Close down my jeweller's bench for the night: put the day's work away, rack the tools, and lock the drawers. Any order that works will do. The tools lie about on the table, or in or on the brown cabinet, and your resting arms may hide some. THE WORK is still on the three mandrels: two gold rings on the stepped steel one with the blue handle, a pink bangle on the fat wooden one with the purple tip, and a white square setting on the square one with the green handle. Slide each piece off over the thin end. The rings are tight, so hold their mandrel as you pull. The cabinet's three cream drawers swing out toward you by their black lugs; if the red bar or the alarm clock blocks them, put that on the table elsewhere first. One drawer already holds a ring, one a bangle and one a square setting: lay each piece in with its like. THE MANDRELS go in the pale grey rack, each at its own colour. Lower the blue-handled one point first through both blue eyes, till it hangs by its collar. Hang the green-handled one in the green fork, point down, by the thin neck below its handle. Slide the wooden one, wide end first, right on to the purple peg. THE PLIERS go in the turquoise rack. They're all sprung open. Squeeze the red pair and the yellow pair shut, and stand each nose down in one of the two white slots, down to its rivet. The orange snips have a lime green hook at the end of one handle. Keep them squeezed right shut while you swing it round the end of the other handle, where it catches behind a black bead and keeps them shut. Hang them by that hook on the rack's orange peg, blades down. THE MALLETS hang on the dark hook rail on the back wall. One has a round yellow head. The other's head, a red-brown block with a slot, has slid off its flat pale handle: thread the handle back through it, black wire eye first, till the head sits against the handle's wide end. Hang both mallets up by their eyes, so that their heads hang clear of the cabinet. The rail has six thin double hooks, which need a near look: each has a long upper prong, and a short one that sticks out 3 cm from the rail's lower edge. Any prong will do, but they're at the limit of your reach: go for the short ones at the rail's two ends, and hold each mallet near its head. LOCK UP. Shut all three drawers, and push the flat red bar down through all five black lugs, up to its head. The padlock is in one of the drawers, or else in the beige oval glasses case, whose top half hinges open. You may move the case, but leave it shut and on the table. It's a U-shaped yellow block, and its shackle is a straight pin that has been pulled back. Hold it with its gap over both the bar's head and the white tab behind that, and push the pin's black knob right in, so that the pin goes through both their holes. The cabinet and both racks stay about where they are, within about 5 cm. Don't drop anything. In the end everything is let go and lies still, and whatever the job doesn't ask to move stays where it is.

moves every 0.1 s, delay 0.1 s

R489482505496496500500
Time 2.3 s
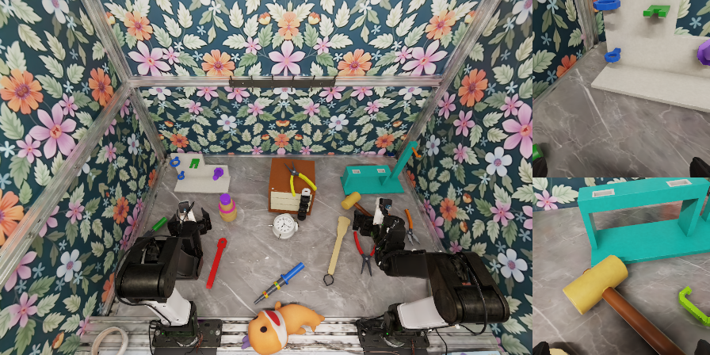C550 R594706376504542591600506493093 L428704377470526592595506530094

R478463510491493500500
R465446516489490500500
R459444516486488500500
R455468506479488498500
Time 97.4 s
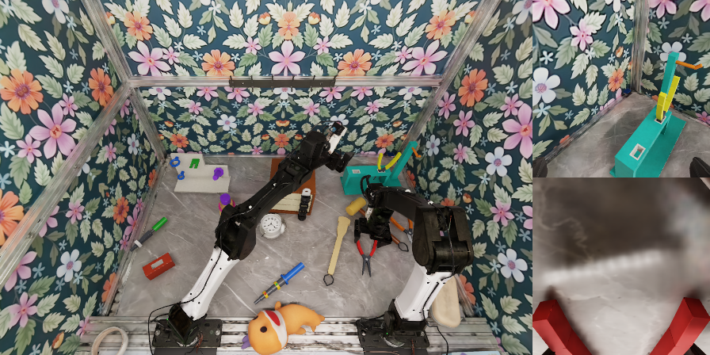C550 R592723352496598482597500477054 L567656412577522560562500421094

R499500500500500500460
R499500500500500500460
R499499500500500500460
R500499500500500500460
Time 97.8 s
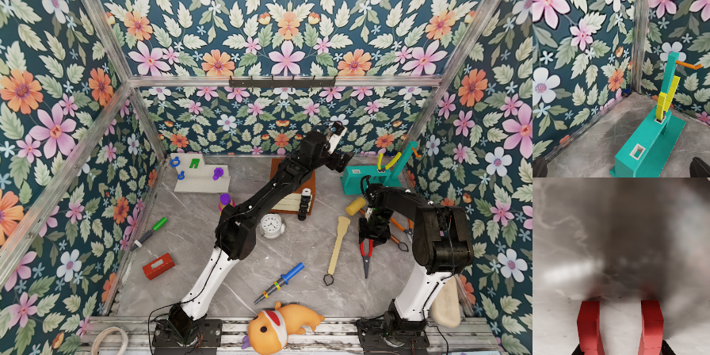C550 R592723352495598482597500477043 L567656412577522560562500421094

R500499500500500500460
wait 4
R500485500 L494510508501502499500
R500469500 L489520517503504497500
R500462500 L487525519503505497500
R499453506504500500490 L482526525504506496500
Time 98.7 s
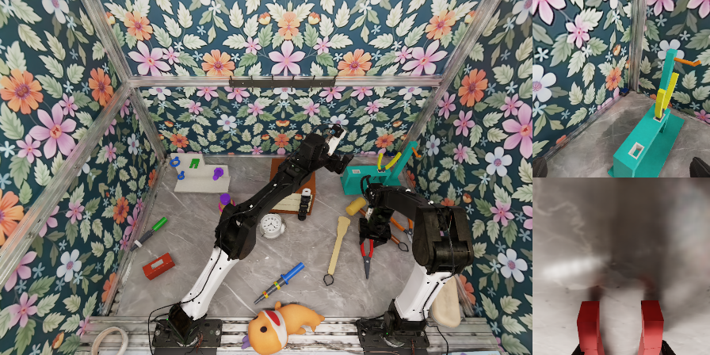C550 R592720352495598479597500477043 L567662414579522558559499420094

R499449507506499500490 L481524528507507494500
R499457504505499499490 L488524522506508495500
R499462513510499499490 L495526512503506498500
R500466521516498498490 L501520503501505500500
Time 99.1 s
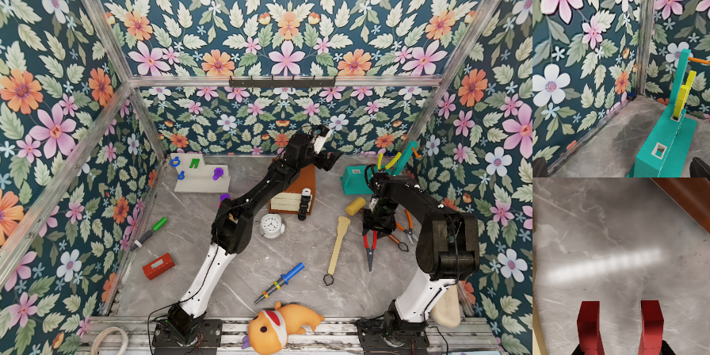C550 R592708354496599485597501477043 L560666423581514556557499418094

R500465532522497498490 L503510499502504500500
R499463541527496497490 L504506498502503500500
R499462548531495497490 L503508499
R499462552532495497490 L502510499
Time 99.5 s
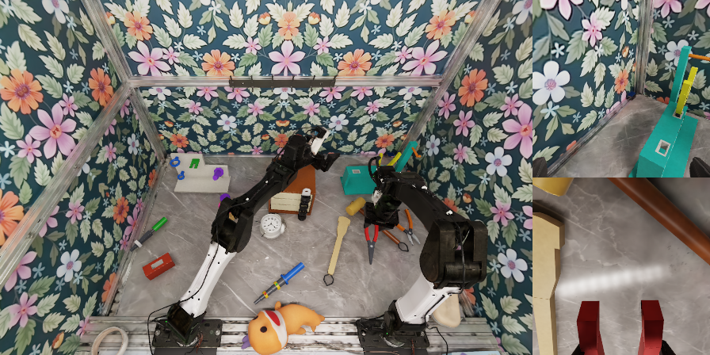C550 R592701361497600502598503479043 L560666422583513555555500417094

R499461553533495497490 L502511500
R499460554534495496490 L502511500
R499458556535495496490 L501509500
R499457555535495496490 L501505500
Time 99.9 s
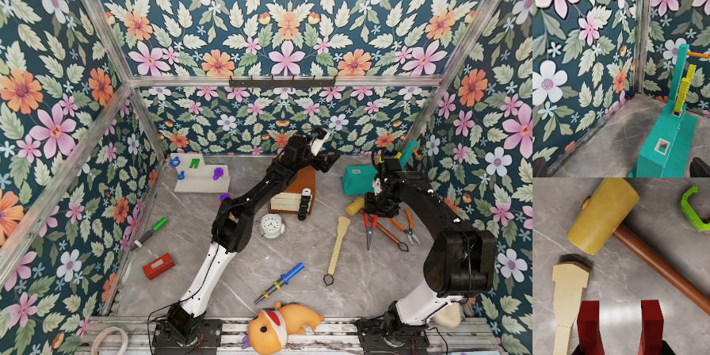C550 R592694373499597526599505484043 L561668422583513554554501416094

R499458554535495496490
R498458552534495496490
R499456553535495496490
R499452554536496496490
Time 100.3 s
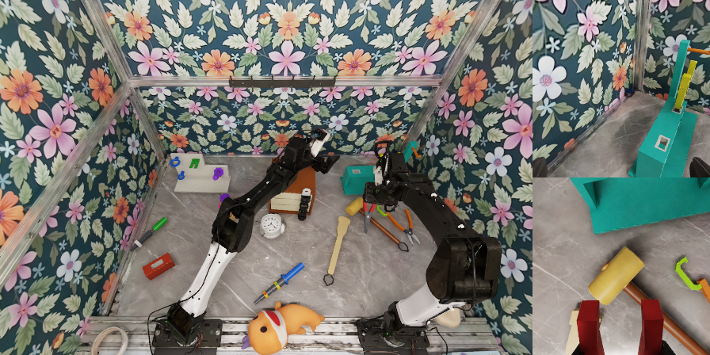C550 R592688384500587548599506490043 L561669422583514554554501416094

R499449554537496497490
R499446554538496497490
R499443554539496497490
R499441553539496497490
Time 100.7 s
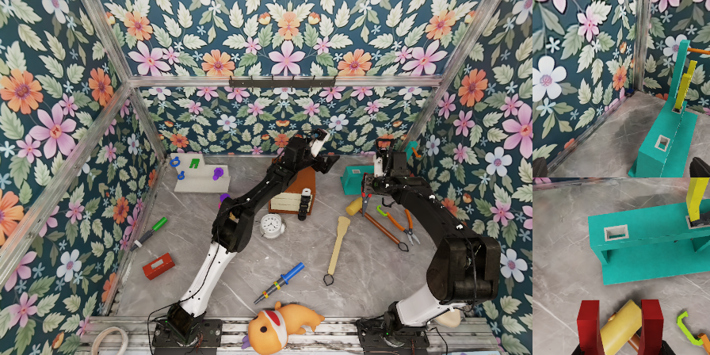C550 R592682396500573568600505495043 L561669422583514554554501416094

R499440553539495497490
R499441552539495497490
R499446550537496497490
R500452545534496497490
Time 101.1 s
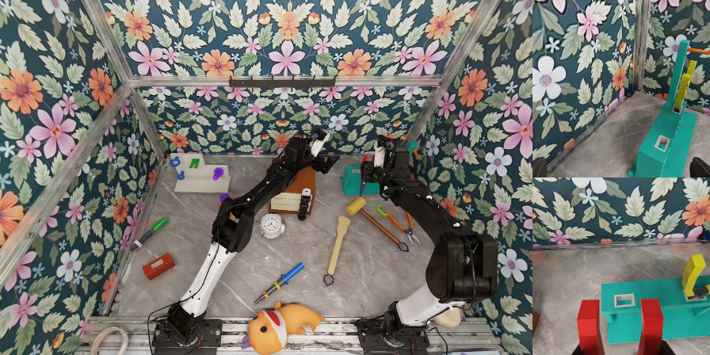C550 R592672409499551586600503500043 L561669422583514554554501416094

R500454537530497498490
R501457532528497498490
R501460527526497498490
R501464523524498498490
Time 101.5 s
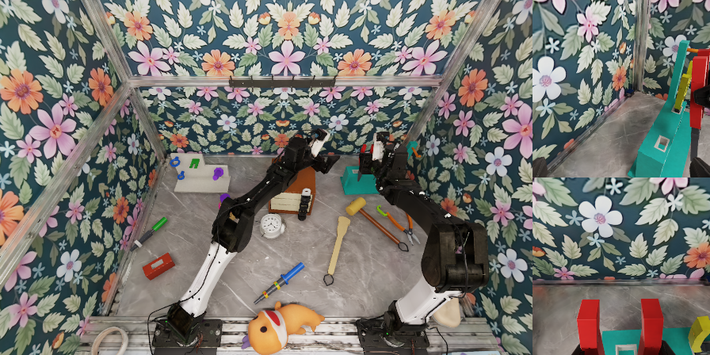C550 R592668418497536593600501503043 L561669422583513554554501416094

R501472517520499499490
R501477511516499499490
R501482508513499500490
R501484507512499500490
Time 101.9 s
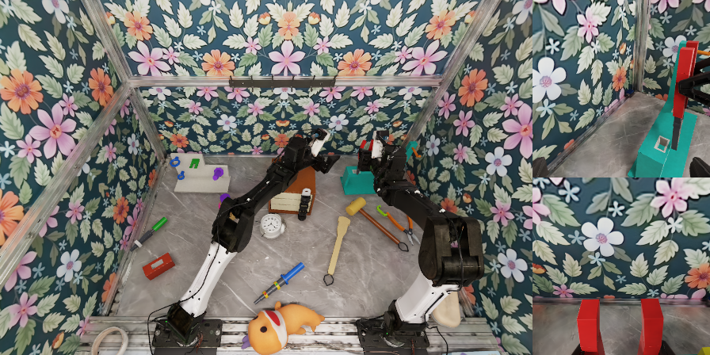C550 R592667421497528596600500504043 L561669422583514554554501416094

R501487506511499500490
R502487506511500500490
R502485506510500500490
R502482505510500500490
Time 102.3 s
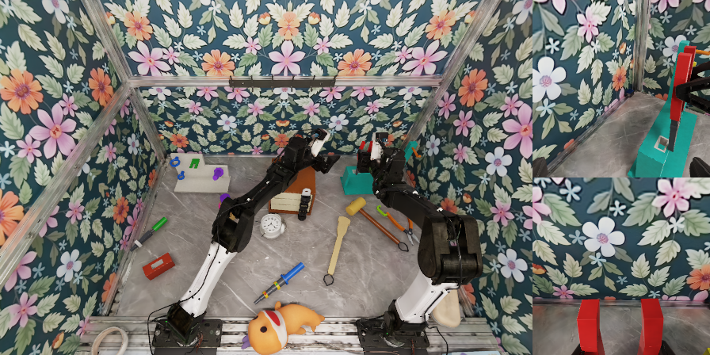C550 R592669421496526596600500504043 L561669422583514554554501416094

R502483505509500500490
R502483505509500500490
R502483505509500500490
R501483504508500500490
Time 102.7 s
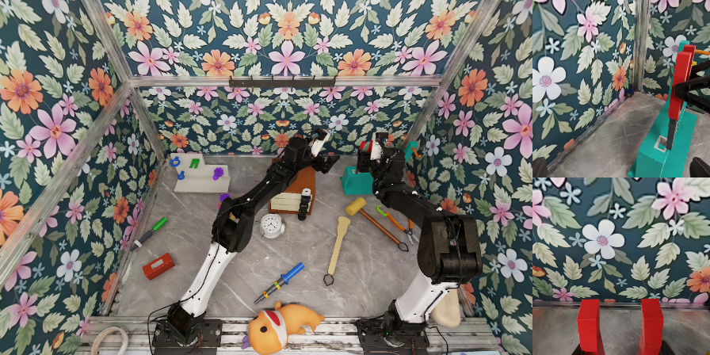C550 R592668422496525597600500504043 L561669422583514554554501416094

R501485503507500500490
R500488502505500500490
R500492501503500500490
R500496500
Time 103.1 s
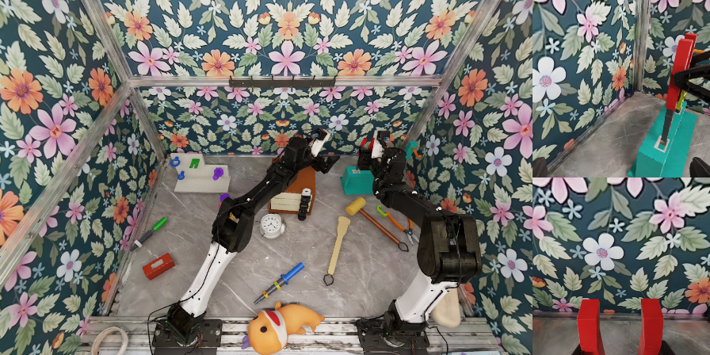C550 R592665423496519598600499504043 L561669422583514554554501416094

hold
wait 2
R500503500
R500505499
R500508499
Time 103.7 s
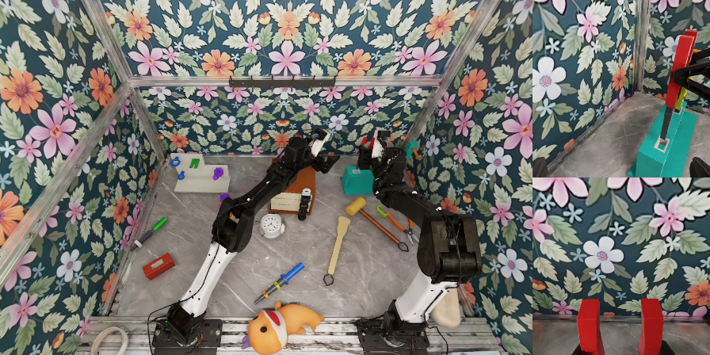C550 R592665423496518598600499504043 L561669422583514554554501416094

R500511499
R500509500
R500506500
R500504500
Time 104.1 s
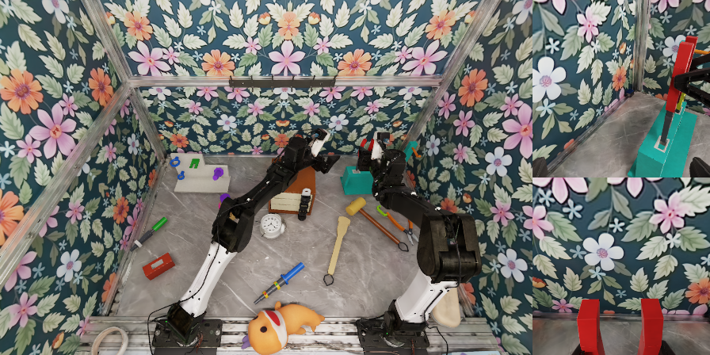C550 R592666422496519598600499504043 L561669422583514554554501416094

R500503500
R500504500
R500504500
R500504500
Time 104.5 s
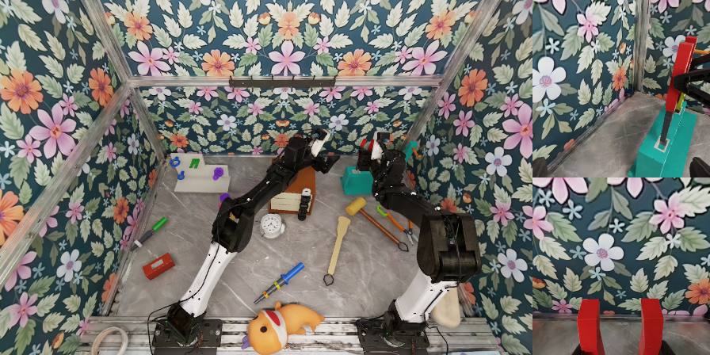C550 R592666422496518598600499504043 L561669422583514554554501416094

R500503500
R500502500
hold
hold
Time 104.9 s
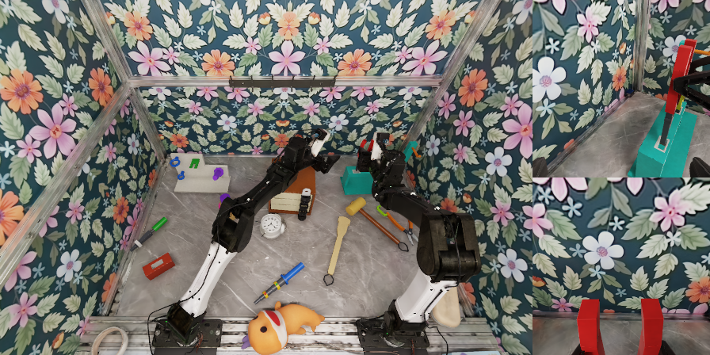C550 R592667422496519598600499504043 L561669422583514554554501416094

hold
R500504500
R500506500
R500507500
R500507500501500500490
R500506500
R500506500
